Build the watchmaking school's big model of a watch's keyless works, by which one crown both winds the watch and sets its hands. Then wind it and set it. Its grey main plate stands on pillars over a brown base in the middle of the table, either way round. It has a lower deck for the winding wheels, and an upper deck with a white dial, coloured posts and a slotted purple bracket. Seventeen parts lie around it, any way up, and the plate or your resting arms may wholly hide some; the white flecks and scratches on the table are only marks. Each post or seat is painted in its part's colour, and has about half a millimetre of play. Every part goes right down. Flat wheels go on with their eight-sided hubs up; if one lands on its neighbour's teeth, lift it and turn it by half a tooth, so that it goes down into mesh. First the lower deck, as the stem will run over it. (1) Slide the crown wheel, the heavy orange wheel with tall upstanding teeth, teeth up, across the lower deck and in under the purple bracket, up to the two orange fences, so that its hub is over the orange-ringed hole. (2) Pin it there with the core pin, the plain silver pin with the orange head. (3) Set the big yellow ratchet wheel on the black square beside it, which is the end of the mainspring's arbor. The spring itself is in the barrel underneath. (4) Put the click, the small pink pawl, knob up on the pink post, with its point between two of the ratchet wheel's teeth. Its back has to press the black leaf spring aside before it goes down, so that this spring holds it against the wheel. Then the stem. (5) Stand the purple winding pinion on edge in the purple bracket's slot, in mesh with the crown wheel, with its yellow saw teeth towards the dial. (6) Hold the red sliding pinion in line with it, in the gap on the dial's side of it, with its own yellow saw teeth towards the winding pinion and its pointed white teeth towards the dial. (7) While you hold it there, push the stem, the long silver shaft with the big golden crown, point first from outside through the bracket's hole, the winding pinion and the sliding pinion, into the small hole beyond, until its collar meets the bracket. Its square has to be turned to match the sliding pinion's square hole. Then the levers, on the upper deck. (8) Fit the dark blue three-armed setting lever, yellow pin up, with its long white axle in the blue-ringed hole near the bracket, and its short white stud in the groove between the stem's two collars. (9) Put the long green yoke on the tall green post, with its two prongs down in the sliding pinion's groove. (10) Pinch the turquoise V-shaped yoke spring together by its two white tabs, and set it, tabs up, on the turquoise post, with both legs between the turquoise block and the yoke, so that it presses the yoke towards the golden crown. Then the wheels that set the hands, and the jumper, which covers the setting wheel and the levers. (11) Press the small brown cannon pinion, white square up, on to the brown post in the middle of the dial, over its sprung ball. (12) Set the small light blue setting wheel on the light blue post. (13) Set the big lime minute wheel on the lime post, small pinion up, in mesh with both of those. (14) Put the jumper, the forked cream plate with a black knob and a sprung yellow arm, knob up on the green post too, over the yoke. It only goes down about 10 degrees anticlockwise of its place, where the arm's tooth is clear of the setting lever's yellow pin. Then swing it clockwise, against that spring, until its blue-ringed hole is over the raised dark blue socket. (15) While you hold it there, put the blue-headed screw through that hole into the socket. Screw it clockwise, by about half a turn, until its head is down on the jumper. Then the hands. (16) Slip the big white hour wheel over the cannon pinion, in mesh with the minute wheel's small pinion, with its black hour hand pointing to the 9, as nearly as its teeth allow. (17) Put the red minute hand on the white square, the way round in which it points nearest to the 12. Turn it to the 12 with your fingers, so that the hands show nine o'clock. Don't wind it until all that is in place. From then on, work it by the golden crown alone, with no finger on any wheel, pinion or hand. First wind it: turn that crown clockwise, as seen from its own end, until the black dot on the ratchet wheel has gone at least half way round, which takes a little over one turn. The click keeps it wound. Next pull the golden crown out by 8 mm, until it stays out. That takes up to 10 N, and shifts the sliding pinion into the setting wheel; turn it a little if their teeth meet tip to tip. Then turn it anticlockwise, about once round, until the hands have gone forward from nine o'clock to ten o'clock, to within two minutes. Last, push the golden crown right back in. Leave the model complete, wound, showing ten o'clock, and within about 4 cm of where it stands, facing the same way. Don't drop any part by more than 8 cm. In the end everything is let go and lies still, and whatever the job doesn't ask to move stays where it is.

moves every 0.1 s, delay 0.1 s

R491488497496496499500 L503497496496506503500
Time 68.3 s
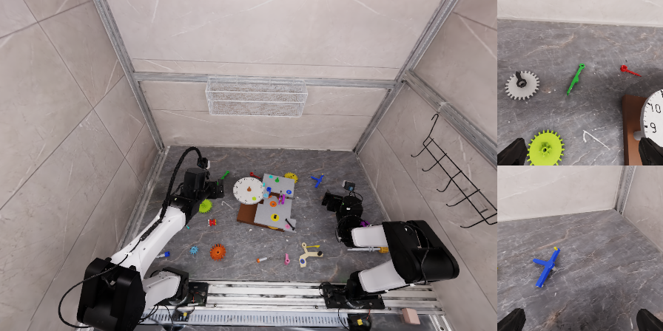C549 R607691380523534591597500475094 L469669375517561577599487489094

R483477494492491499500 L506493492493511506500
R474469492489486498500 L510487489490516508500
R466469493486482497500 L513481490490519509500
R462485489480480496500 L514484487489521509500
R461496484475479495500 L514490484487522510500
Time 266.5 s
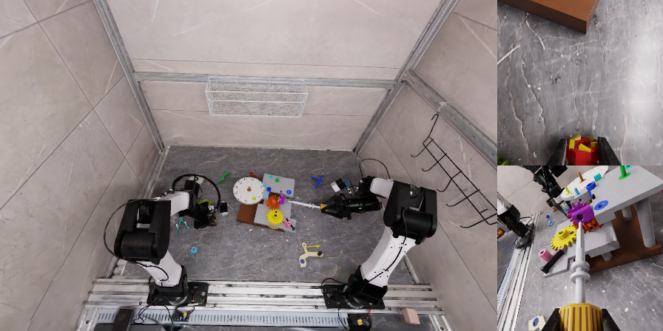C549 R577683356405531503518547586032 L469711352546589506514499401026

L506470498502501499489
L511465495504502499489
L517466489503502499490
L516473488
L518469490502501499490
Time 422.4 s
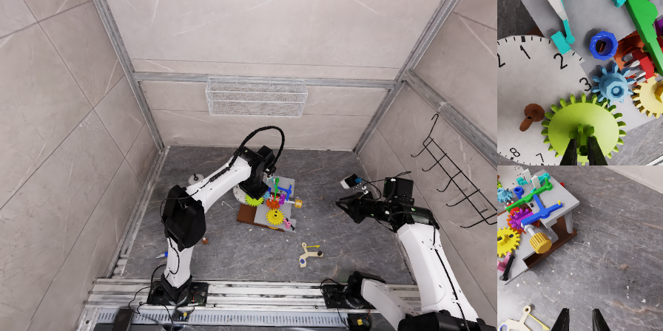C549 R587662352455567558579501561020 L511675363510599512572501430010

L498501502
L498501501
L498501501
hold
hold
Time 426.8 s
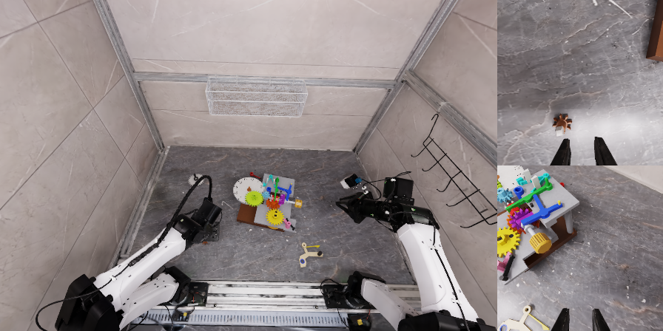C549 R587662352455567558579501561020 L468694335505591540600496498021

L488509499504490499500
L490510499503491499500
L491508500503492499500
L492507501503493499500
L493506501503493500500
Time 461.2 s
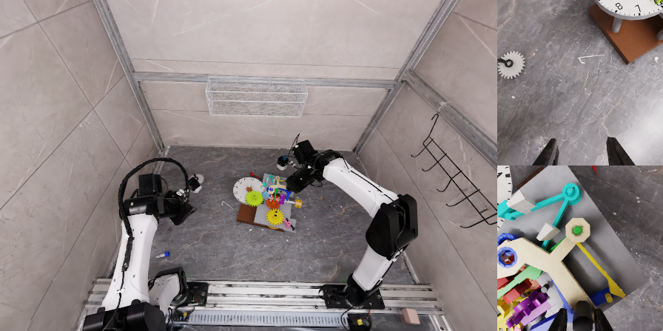C549 R548673376476594525575502566024 L452669345534582546569512429041

R500482501504501503500 L481528472486512522500
R503498497503501503500 L480529471485512522500
R502499498505501505500 L480531469484511522500
R500496502508501507500 L480534468484511522500
R498492506510501508500 L481536466483512522500
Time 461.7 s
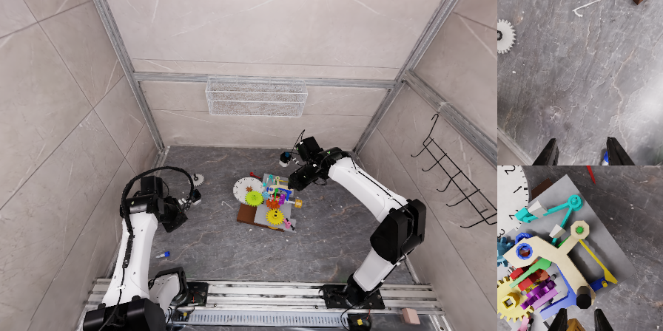C549 R549671374473592527576503565024 L444676339514593534556521420041

R497490508512501508500 L481534466483512522500
R496491509512501508500 L480531467484512522500
R496491509512501509500 L480529467484511522500
R496491509512501509500 L479529467484511523500
R496490510512502509500 L479528468484511523500
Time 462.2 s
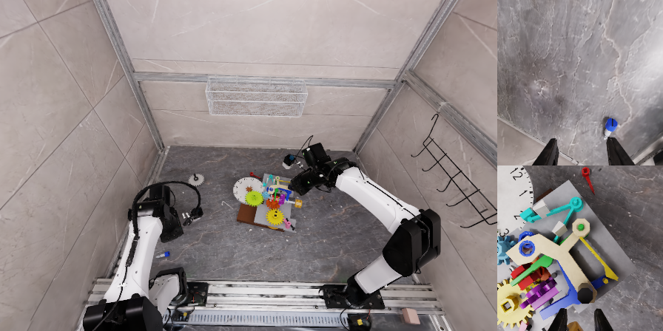C549 R549671373465586537575502566024 L436688329490598518538520410041

R496489510513502510500 L477528470485511523500
R496489510513502510500 L477527472486511523500
R496488510513502510500 L478525474487510522500
R495487512511502508500 L483518480489508517500
R495487512510502508500 L486516484491506514500
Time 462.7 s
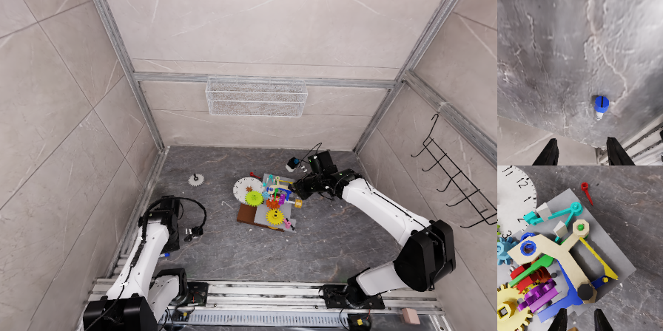C549 R550671373460580545575501566024 L430696322470595508524516404041

R495488511509502508500 L489516486493505511500
R497490509508502507500 L491518485492504509500
R497489509508502506500 L493516486493504507500
R496488509509502507500 L495511489494503506500
R497488508510502509500 L497508490494502504500
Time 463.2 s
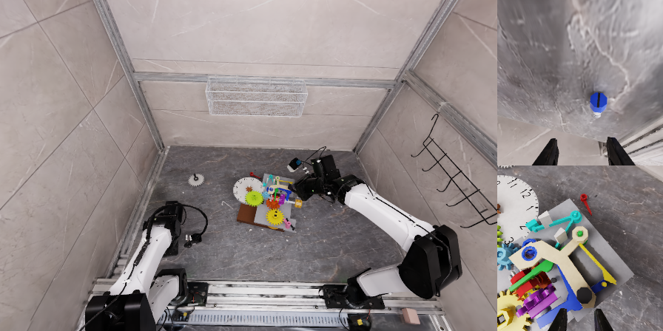C549 R549671374456575550576501565024 L427700321462592508519516403041

R498489508511502510500 L498506489494502503500
R497487509512502510500 L498506488494502503500
R496486511513502510500 L498505488494502502500
R495485511513502510500 L499506487494501502500
R496484511513502510500 L499505489495501502500
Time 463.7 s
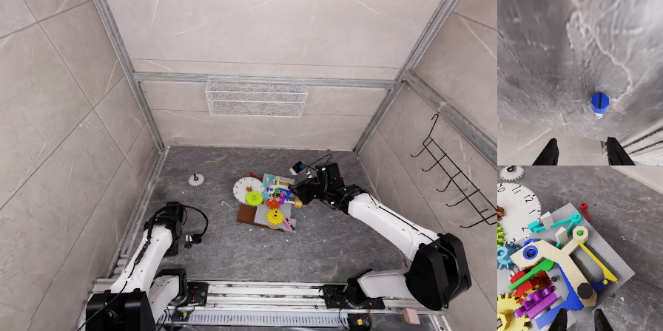C549 R550672373452568556576501565024 L426701320461592507518515403041

R496484511513502510500 L499503491496501501500
R496483511513502510500 L500501493497500501500
R496484510512502510500 L500500496
R495486511511502509500 L500500497
R494488511510501509500
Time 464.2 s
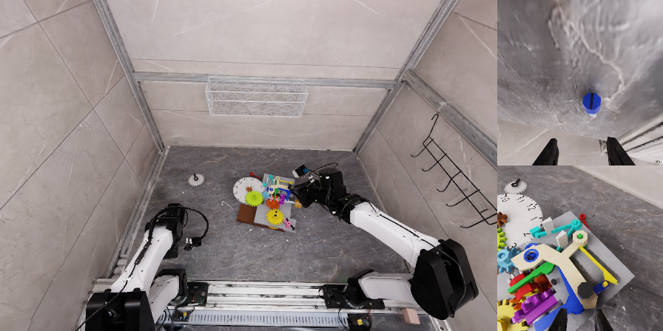C549 R550673373447558562576500565024 L426701319459591505517512402041

R493489511509501508500
R494487511508501506500
R495486511507501505500
R496486510506501504500
R496488508505501504500
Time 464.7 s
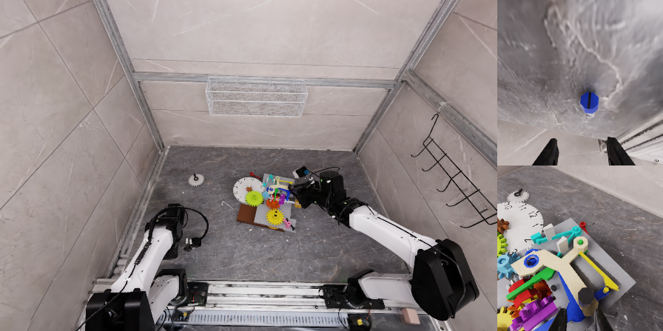C549 R549672374446554564576500565024 L426701319459591504517512402041

R497490508504502504500
R497491507503502503500
R497493506503501503500
R498495505
R499497504
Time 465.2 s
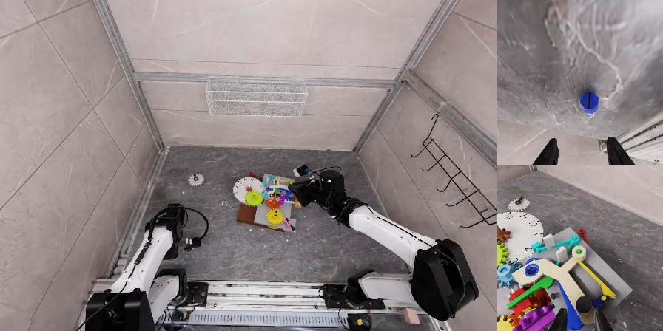C549 R548670375445550566577500564024 L426701318459591504517512402041

hold
hold
hold
hold
hold
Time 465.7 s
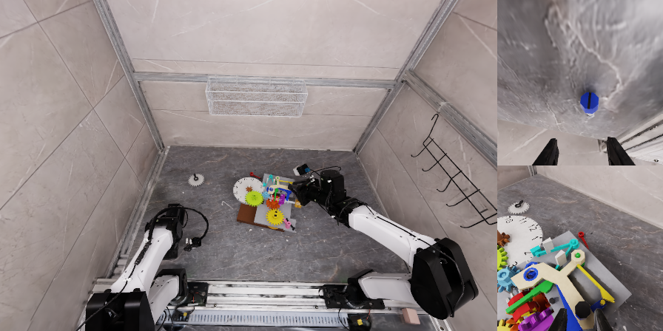C549 R548670376445550567577500564024 L426701318459591504517512402041

hold
L500505500495498498500
L500510499490495496500
L500514499486493494500
L500513501486491493500
L500510508497494496500
L501508511505498499500
L501507510507500500500
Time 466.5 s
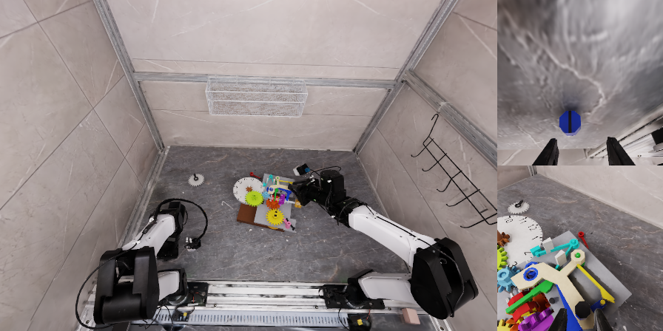C549 R548670376445550567577500564024 L426708317463592486525495403041

L501509506506501501500
L501509505506502502500
L501509505506502503500
L500506506506502503500
L499505506502500502500
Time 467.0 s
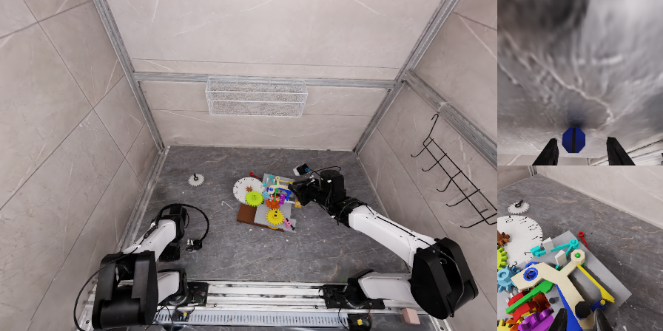C549 R548670376445550567577500564024 L426711316462592491523500403041

L498504506499499501500
L499503505
L499501505
L499498507
L499498507
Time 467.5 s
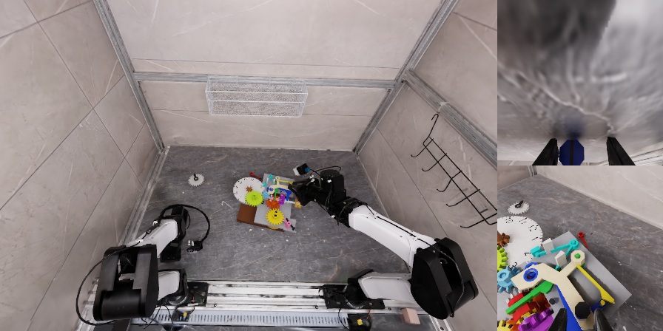C549 R548670376445550567577500564024 L426713316461592488524498403041

L499498507
L499497507
L499497506
L499497506
L500499504
L500500502
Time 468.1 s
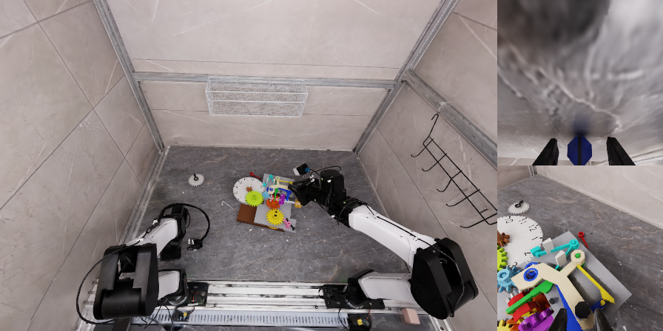C549 R548670376445550567577500564024 L426712318461591490524499403041

hold
hold
hold
L500499500500500500467
L500500500500500500467
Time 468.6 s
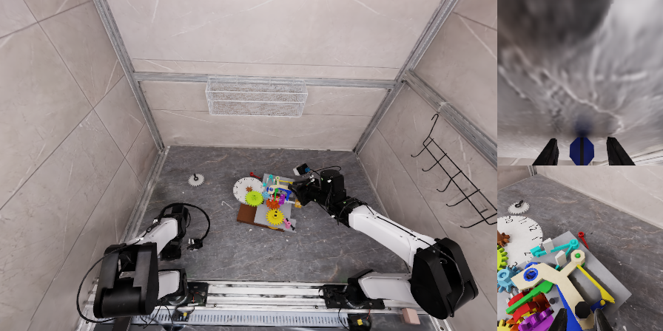C549 R548670376445550567577500564024 L426712318461591490524499403025

L500500500500500500483
L500500499499500500491
L500500499499500500491
L500500499500500500491
L510482504502499496490
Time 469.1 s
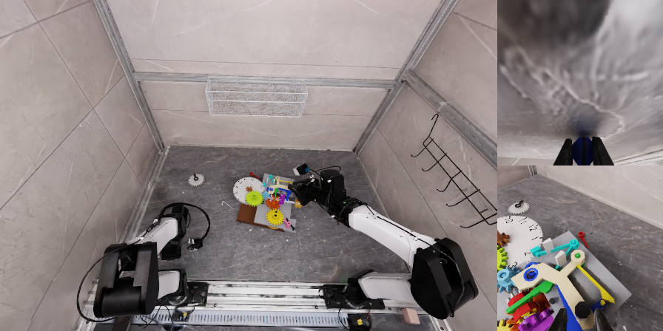C549 R548670376445550567577500564024 L426712318461591490524499403017

L520464509504497493490
L536456516508495487490
L548459514508493481490
L555468507506491478490
L558470506505490476490
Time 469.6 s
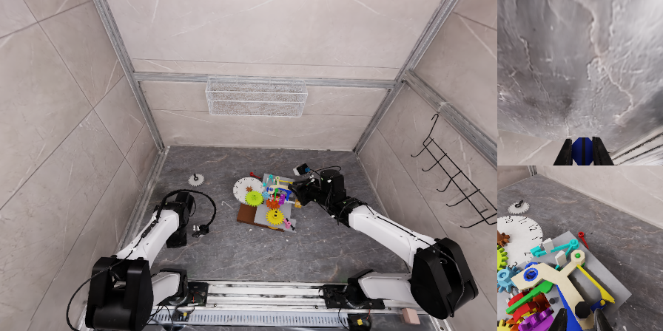C549 R548670376445550567577500564024 L438697328473596503525510404017

L559469510507489475490
L560467514508489475490
L560467517509489475490
L560466518509489474490
L560466520509489474490
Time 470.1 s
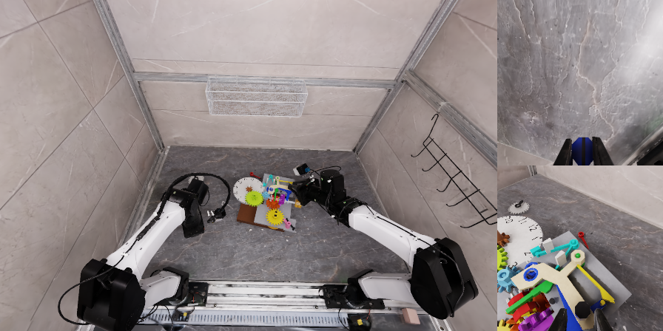C549 R548670376445550567577500564024 L462682335501599515537514408017

L560466522509489474490
L562465526510490474490
L563463530512490473490
L564461532513490473490
L564458534514490472490
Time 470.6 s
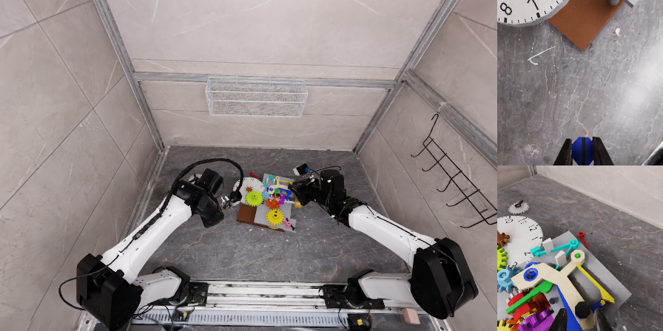C549 R548670376445550567577500564024 L481672342521594526548513413017

L564456536515490472490
L565454537516490472490
L565451538517491471490
L565449539517491471490
L558452540517491473490
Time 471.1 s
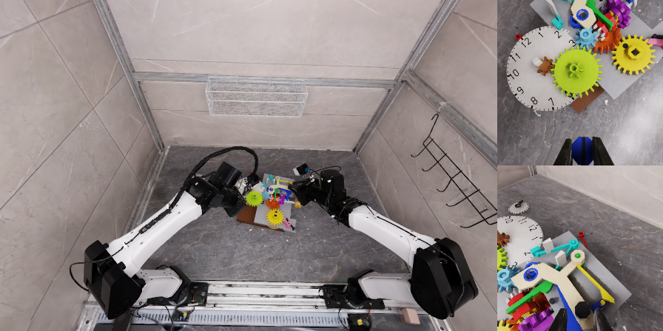C549 R548670376445550567577500564024 L503660351541582541559510420017

L553455540517492475490
L546459537516493477490
L540467538516493478490
L537472540516494479490
L531479539515495480490
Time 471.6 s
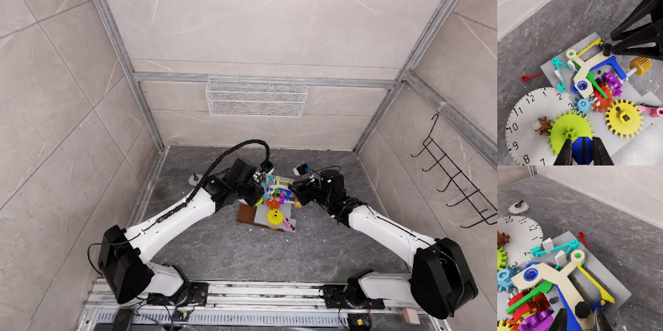C549 R548670376445550567577500564024 L519654363552566554568505427017

L527487535514496482490
L521493530513497484490
L517495528512497485490
L515494525512498485490
L513492523512498486490
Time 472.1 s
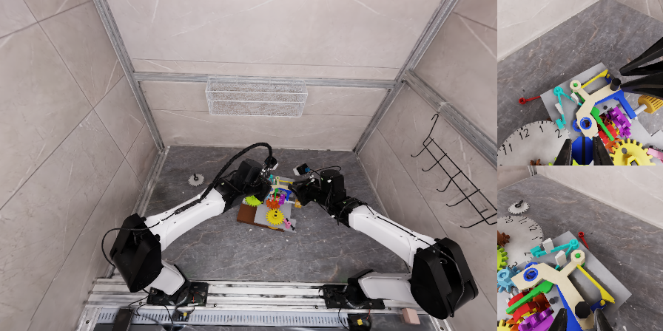C549 R548670376445550567577500564024 L525659369556558559571503430017

L510489520511499488490
L507488517510499490490
L505489514509499491490
L503492512508499492490
L502495511507499493490
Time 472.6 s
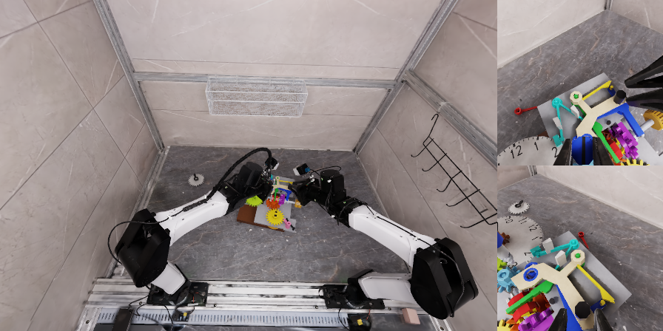C549 R548670376445550567577500564024 L527662372559552562572502430017

L502496512507499493490
L502494511507499493490
L502491511507499493490
L501488510507500494490
L501486509507500494490
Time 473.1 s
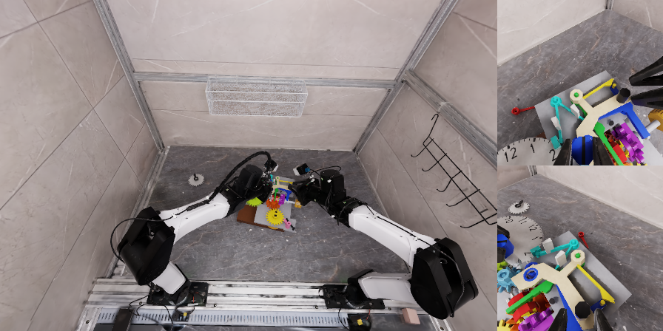C549 R548670376445550567577500564024 L527664373559552562572501431017

L501487509506500494490
L501487508506500494490
L502488507506500495490
L503489505505500496490
L504490503504501496490
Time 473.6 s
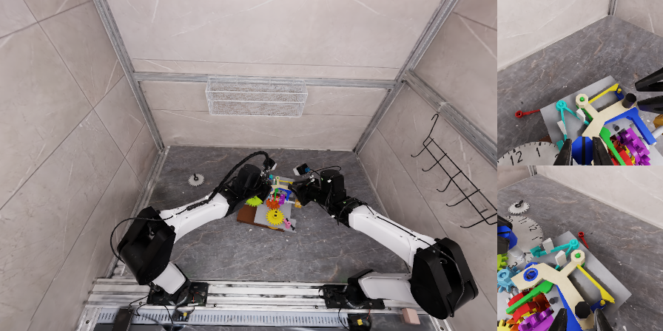C549 R548670376445550567577500564024 L527662375560547565573501432017

L503492502503501497490
L502496501
hold
hold
hold
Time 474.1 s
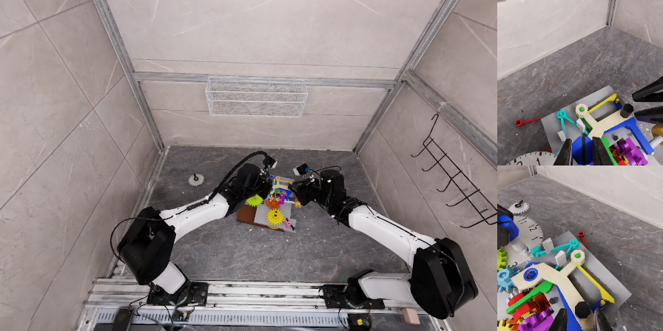C549 R548670376445550567577500564024 L528661376561544566573501432017

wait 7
R499503501501501501500
R498506503503502501500
R497509504503501501500
R497513503501501500500
R498513499
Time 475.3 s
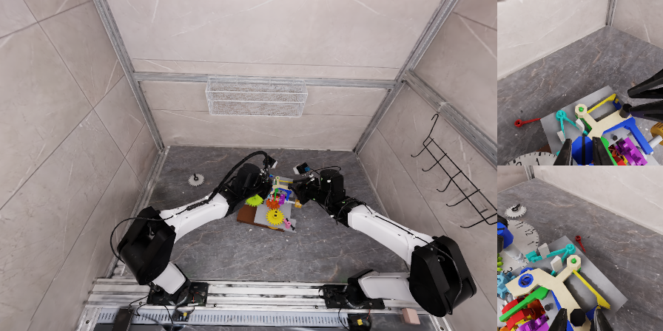C549 R548670378445548569578499563024 L528661376561544565573501431017

R498513498498500500500
R498514499498500499500
R498514498
R497513498
R497510498498499500500
